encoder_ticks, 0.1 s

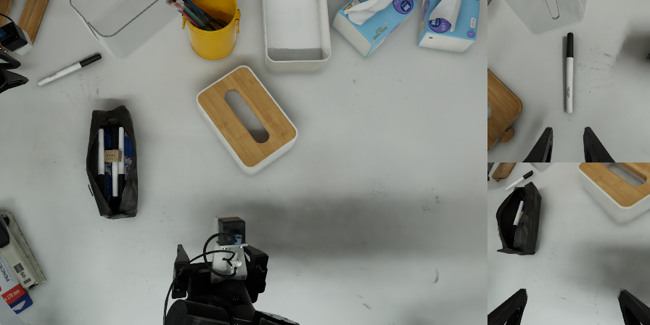R joints 75 93 59 -24 35 66, 189 42 125, 68 28 -68, 11 -95 -28, 88. L joints 20 138 122 -64 32 82, 504 396 79, 32 -44 -84, -88 -46 -10, 28. Camera 153 6 868, 23 -2 -97, 0 -100 2
2904,3101,2718,1774,2452,2794,88,2281,3616,3432,1321,2407,2978,28

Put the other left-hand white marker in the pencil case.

2904,3101,2718,1774,2452,2794,89,2283,3621,3442,1329,2448,2990,28
